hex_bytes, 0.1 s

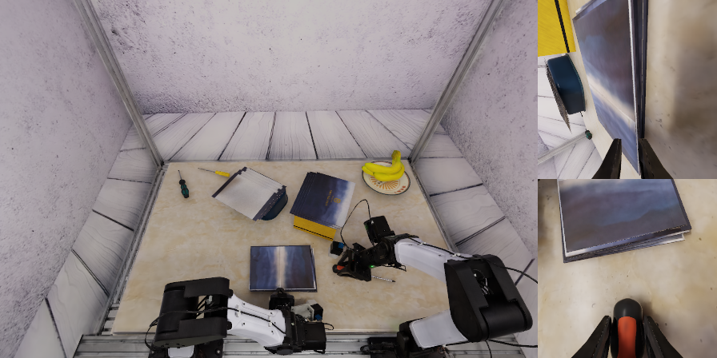R 223 852 359, -58 81 8, 20 5 98, 30. L 19 845 278, -2 59 80, -6 80 -59, 14. Camera 880, -1 75 66, 100 2 0

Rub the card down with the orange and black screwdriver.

93A8068418127927C4FFF7BD73082E7018637A0DCD
